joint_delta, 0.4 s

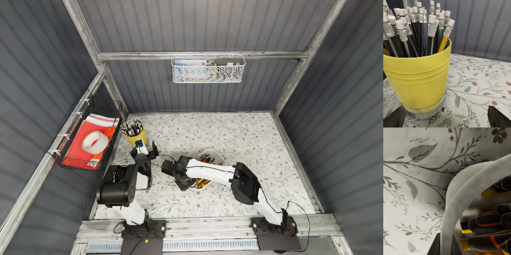R joints 66 134 114 -72 7 29, 197 95 45, 9 -9 -99, 60 -79 13, 6. L joints 1 98 19 70 -12 -5, 398 342 117, 96 21 -16, 23 -97 6, 89. Camera -89 76 884, 62 -1 -78, -2 -100 -1

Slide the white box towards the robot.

R496496511503511500527
